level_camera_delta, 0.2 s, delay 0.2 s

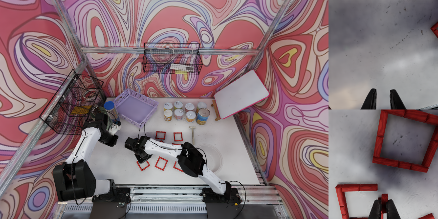R -114 864 306, -4 99 13, 81 -5 58, 6. L -308 774 362, 6 99 15, 93 0 -36, 19. Camera 896, 0 78 63, 100 -1 0

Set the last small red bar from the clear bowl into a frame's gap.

R496495500503500501494 L500500500500500500501
